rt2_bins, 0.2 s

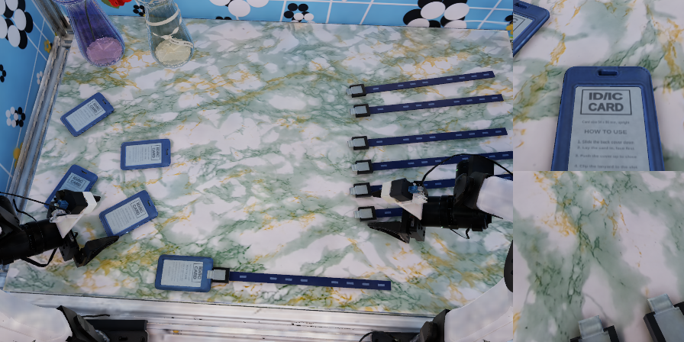R 264 -235 37, 19 83 -52, 97 -22 0, 63. L 244 317 32, 44 -71 -55, -86 -52 -1, 92. Camera 3 -5 852, 39 1 -92, 1 -100 -1

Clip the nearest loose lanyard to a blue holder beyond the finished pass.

0 128 129 123 128 128 128 83 128 128 124 127 128 128 0
